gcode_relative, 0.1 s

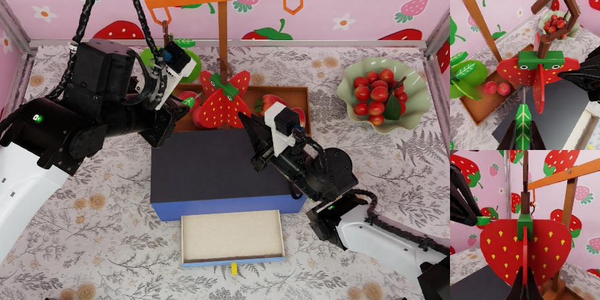R 355 -36 268, 70 71 12, 71 -70 1, 3. L 347 78 315, 51 -54 -67, -72 -69 0, 15. Camera 5 -6 867, 43 1 -90, 0 -100 -1

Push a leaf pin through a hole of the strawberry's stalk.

T1 G91 G1 X0.0 Y0.0 Z0.0 A0.0 B0.0 C0.0 S0.0
T2 G91 G1 X1.1 Y-2.2 Z-0.1 A0.0 B0.0 C0.0 S0.0
